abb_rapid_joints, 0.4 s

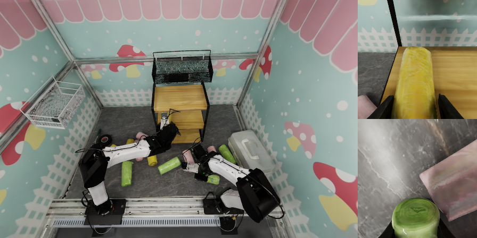R joints 30 72 33 -44 -6 -45, 155 -195 21, 3 14 -99, 97 -26 -1, 40. L joints -55 106 76 -1 -52 -25, 391 -8 210, 95 5 -32, 5 -100 0, 59. Camera -143 -94 893, 64 1 -77, 0 -100 -2
T_ROB_R: MoveAbsJ [29.6,72.4,32.7,-44.5,-6.0,-44.6], vmax, fine, tool0;
T_ROB_R: g_MoveTo 39.6;
T_ROB_L: MoveAbsJ [-55.1,105.8,75.5,-0.7,-52.2,-25.3], vmax, fine, tool0;
T_ROB_L: g_MoveTo 58.6;

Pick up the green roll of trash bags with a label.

T_ROB_R: MoveAbsJ [29.1,68.4,40.5,-57.3,-5.8,-45.4], vmax, fine, tool0;
T_ROB_R: g_MoveTo 0.0;
T_ROB_L: MoveAbsJ [-59.8,101.3,73.9,-8.2,-56.1,-29.9], vmax, fine, tool0;
T_ROB_L: g_MoveTo 59.4;
